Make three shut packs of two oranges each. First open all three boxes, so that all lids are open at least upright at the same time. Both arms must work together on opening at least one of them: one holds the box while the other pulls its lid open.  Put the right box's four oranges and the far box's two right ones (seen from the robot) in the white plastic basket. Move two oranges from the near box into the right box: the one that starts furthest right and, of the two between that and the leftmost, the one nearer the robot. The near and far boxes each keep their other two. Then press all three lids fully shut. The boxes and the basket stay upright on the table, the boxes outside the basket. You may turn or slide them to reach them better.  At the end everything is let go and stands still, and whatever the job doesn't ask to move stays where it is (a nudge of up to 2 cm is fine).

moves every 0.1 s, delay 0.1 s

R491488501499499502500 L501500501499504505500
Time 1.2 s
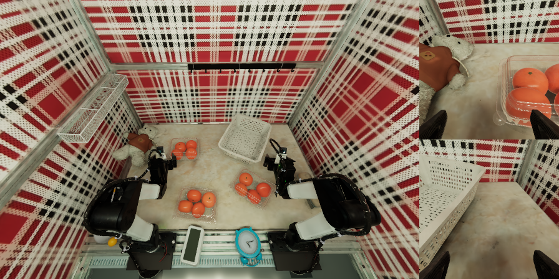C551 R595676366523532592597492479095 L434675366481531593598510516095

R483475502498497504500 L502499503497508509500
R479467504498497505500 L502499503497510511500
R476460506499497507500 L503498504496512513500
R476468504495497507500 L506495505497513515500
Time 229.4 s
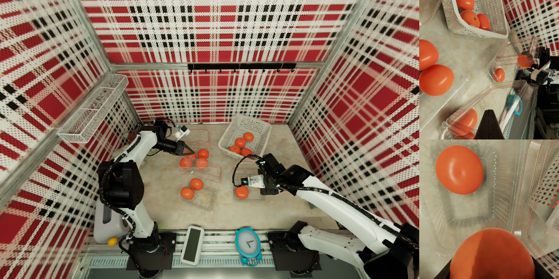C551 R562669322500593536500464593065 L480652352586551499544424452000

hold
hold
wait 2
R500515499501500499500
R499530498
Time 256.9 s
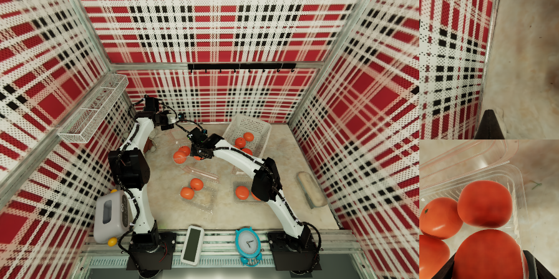C551 R485673368478587545597525500068 L449651409535569563516562423000

R493498502502499503500 L502502499
R494499502 L502502499
R494500501 L503502499
R495500500 L504502499
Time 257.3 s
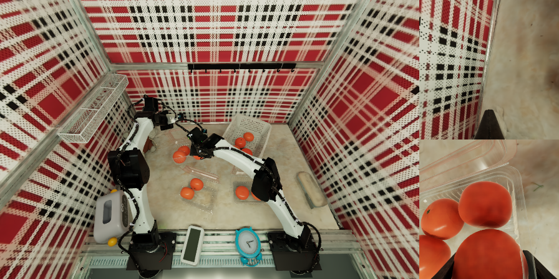C551 R484672369476586546596526500068 L448651409534569564516562424000

R496501500 L505502498
R497501499 L506502498
R498502498 L507502498
R498502498 L507502498
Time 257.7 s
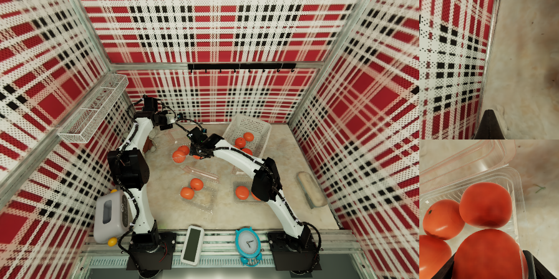C551 R483672370475585547596528501068 L447651409533569564516563424000

R499501497 L508502498
R500500496 L508502498
R500500496 L508502498
R519487499500499496500 L508502498
R537473502502498492500 L508502498
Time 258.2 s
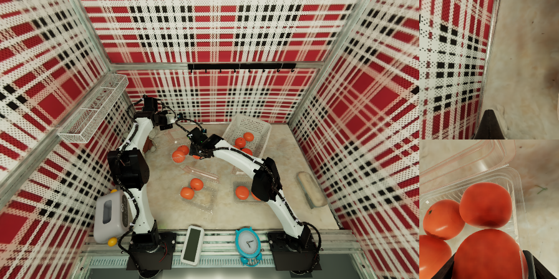C551 R483672370475585547596528501068 L447651409533569564516563424000

R556462506503497489500 L508502498
R570453512504498487500 L508502498
R571456514504500487500 L505502498
R569467515502502487500 L501502499
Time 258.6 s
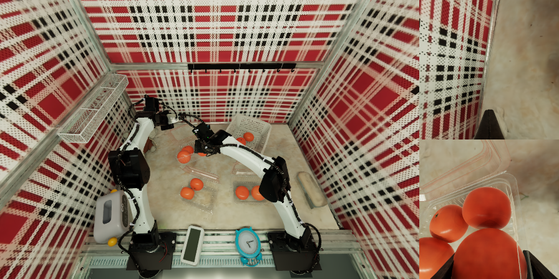C551 R492662371476584549597522510070 L449651409534569564515563424000

R566480513500503487504 L496502499
R554494509498505488500 L494503499
R558498508497506487500 L494503499
R562502507496506486500 L495502499
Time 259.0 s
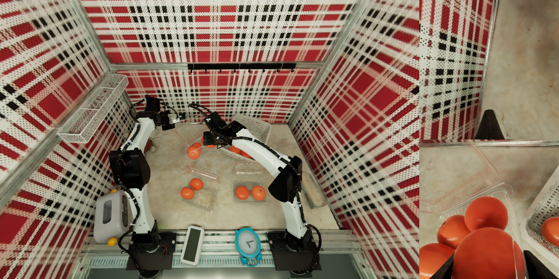C551 R503651375477581553597517515071 L450652409536569563516562423000

R570503508495507484500 L497500500
R563508505494507485500 L497498501
R564514504493507483500 L497498502
R566519503491506481500 L497498502
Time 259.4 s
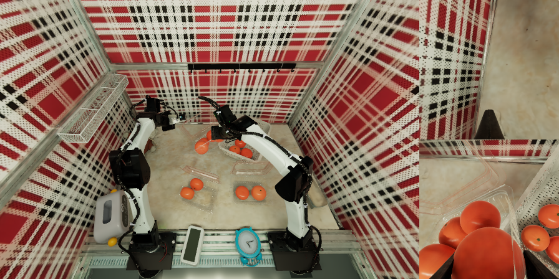C551 R513644380480579558598513516071 L450653408536570562516561422000

R572522503490506479500 L497498502
R564525500489506480500 L498497502
R568531499488506478500 L499496503
R570539497486506476500 L499496503
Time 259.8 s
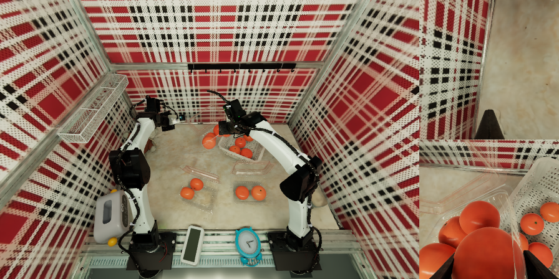C551 R523639385483576562598508516071 L450653408535571562515561422000

R561543493484506477500 L499496503
R566546494483506476500 L500496503
R557545490483506479500 L500496503
R550545487482506481500 L501496503
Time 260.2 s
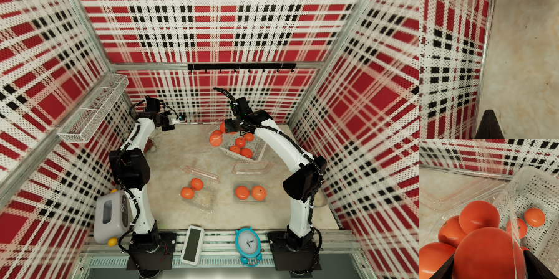C551 R531639389488576564599501517071 L450653408535571562515561422000

R556549488481506479500 L501496502
R564553491481506477500 L501496502
R562553490481507478500 L501497502
R555551485481508479500 L501497502
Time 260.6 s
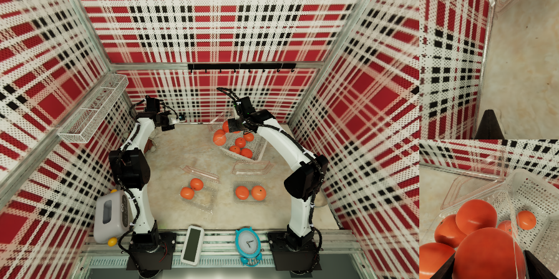C551 R537641392492576565598495518070 L450653408535570562515561422000

R557552485480507478500 L501498501
R553551483480507479504
R548551481479507480500
R546550479479508482500
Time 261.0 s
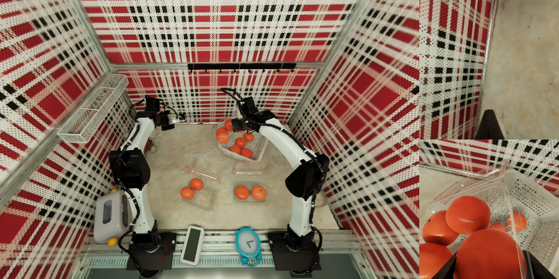C551 R542642394496575566598490518068 L450652409535569563515562423000

R552560482478508479500
R551560481478508480500
R550559480478508480500
R545555478478508482504
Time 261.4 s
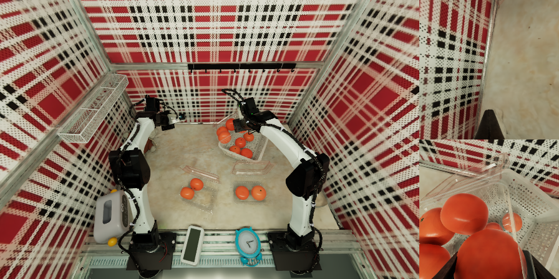C551 R544644396498575566598487518067 L450652409535569563515562423000

R550563481478508479500
R550563480478508480500
R549562479477508481500
R546557477477508482500
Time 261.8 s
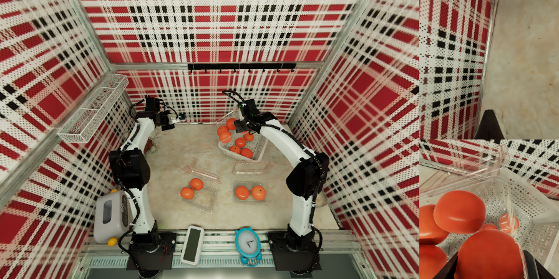C551 R546646397500574567597484518066 L450652409535569563515562423000

R544556474476508482500
R543557473476508482500
R544557473476509482500
R542556472476508483504
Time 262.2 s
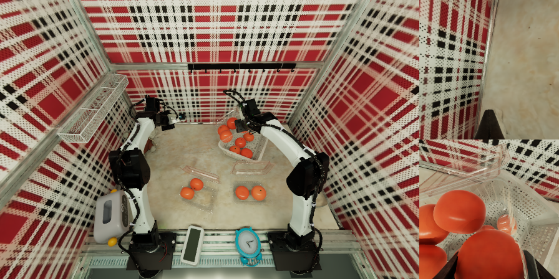C551 R547646398501574568597483517066 L450652409535569563515562423000

R538554470475507483500
R542564472474506479500
R538561470474504479500
R536557467474503480500
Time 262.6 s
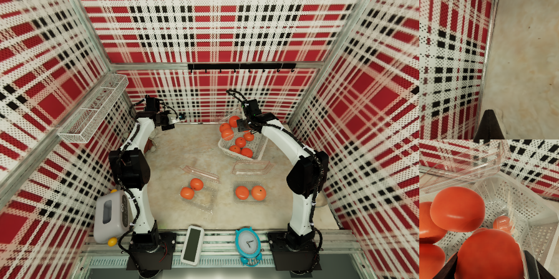C551 R551648401503573568598484513066 L450652409535569563515562423000

R534550462474503480500
R535556463474501479500
R530559467476500481500
R526565472477497482500
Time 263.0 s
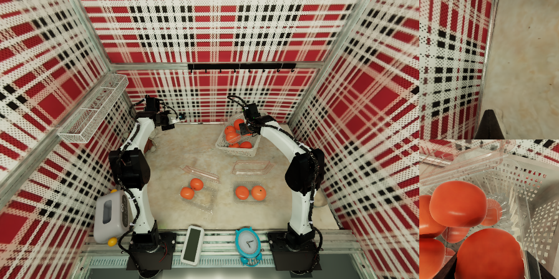C551 R559657402515575565596474507067 L450652409535569563515562423000

R520562469476496483500
R516561464473495483500
R514559459470494483500
R513559457469494484500
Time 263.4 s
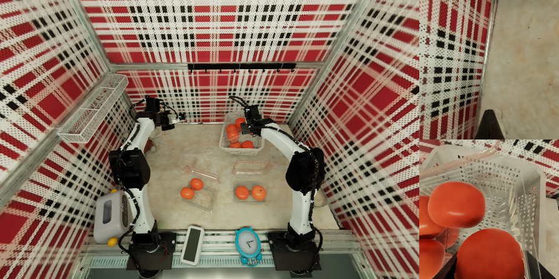C551 R561657405517571569596473504067 L450652409535570563515562423000

R512559456468494485500
R512559455468494485500
R512559455468494485500
R512559455468494485500
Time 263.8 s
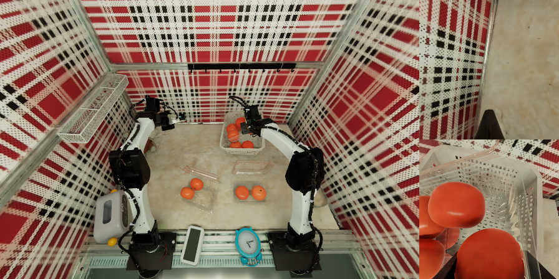C551 R561657406518570569596473503067 L450652409535570563515562423000

R512559455468494485500
R512559455468494485500
R512559455468494485500
R512559455468494485500
R512559454468494485500
R512559454468494485500
R512559454468494485500
R500500500500500500500
hold
R500503497
R497505493495499499500
R496506490494498499500
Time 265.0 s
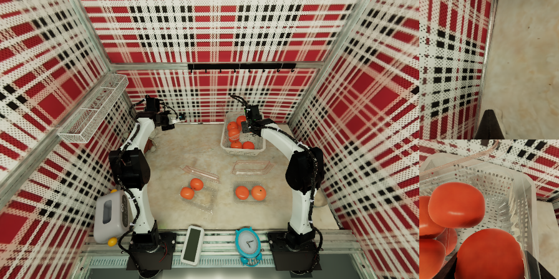C551 R562657408519567572596473500067 L450652409535570563515562423000

R494507488493498500500
R494507487493497500500
R494507487493497500500
R496507487493498500500
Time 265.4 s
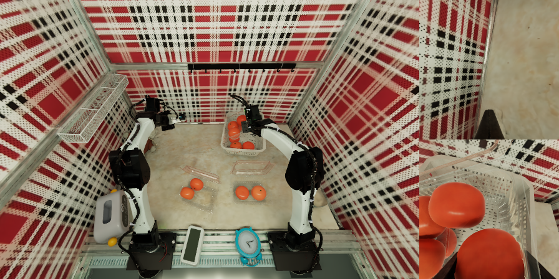C551 R563657409520566572596472499066 L450652409535570563515562423000

R498499483492498505500
R499490479492497509500
R500481476492497513500
R500470474494497515500
R499462475496498518500
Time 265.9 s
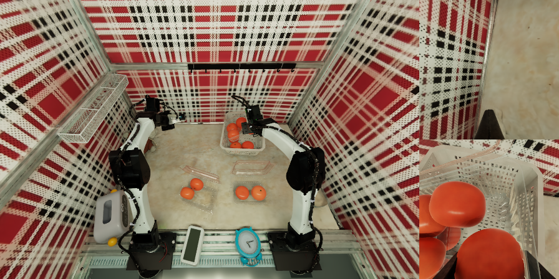C551 R562658405514572568598478502066 L450652409535570563515562423000

R493458478498498521500
R488455481500498524500
R486449484503499526500
R485444486505500528500
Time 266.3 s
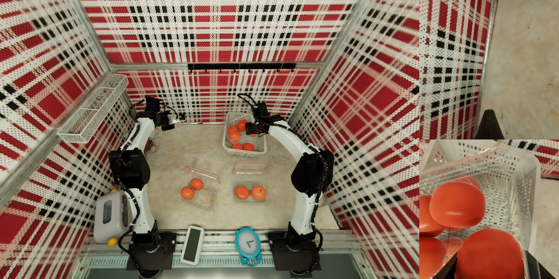C551 R563656398504580559600492505066 L450652409535570563515562423000

R485441488506500529500
R477441486507501525500
R470442483507501522500
R462446480508501518500
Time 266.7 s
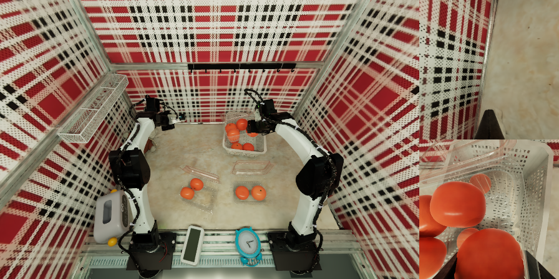C551 R561651394489582556599511504066 L450652409535570563515562423000

R454449479508500516500
R463454485509500513500
R467459485507501511500
R473463487507503510500
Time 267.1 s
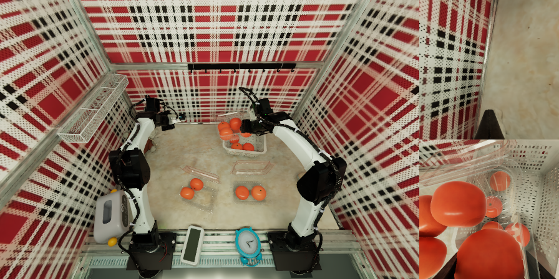C551 R548645388480580556598520506066 L450652409535570563515562423000

R474464487507503510500
R480463490508503509500
R484462491508503509500
R488463493508503508500
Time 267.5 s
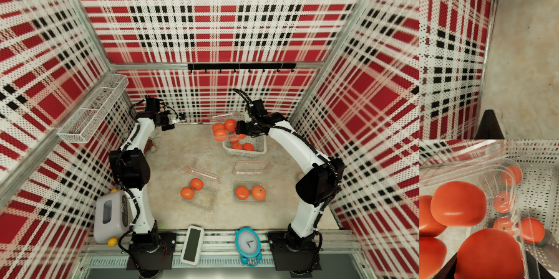C551 R542644385478580555597523506066 L450652409535570563515562423000

R488465492507503508500
R487465492508503507500
R488464493508502507500
R489463494508502507500
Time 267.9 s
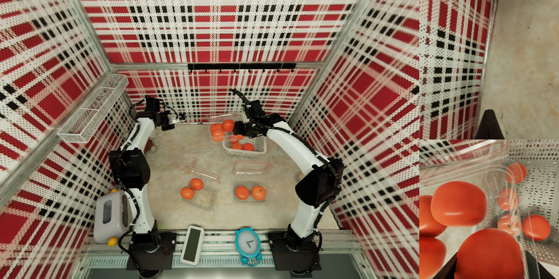C551 R538644383477580555597524505066 L450652409535570563515562423000

R490463495508503508500
R490462495508503508500
R491461496509503508500
R493461498509502508500
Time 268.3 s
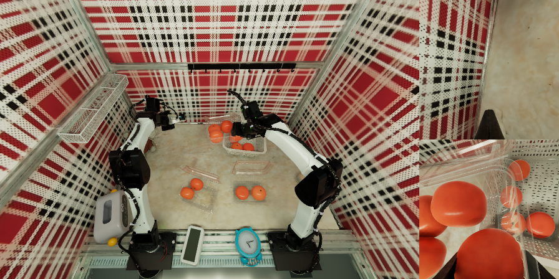C551 R536644381477581554597524504066 L450652409535570563515562423000

R496461499510502507500
R497461500510502507500
R497461500510502507500
R497462500509502507500
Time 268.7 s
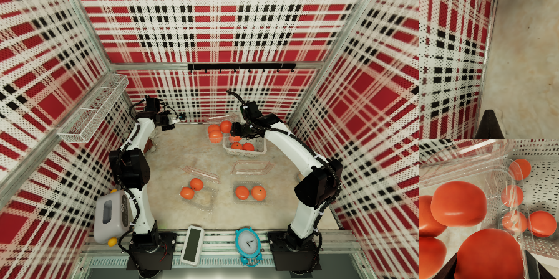C551 R536644381477581554597525504066 L450652409535570563515562423000

R497465501509501507500
R496474502507501505500
R496485504505500504500
R496496504
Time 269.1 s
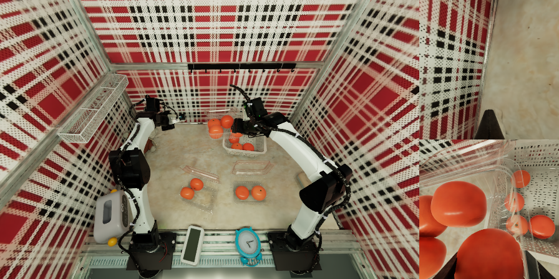C551 R536634380474575561595530504066 L450652409535570563515562423000

R498503502
R499504501
R499505500
R500506500
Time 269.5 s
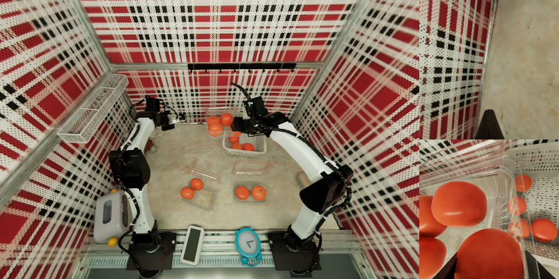C551 R535633381473573562595531505066 L450652409535570563515562423000

R500505500
R500506500
R501506500
R501506500
R501505500
R501504500
R501503500
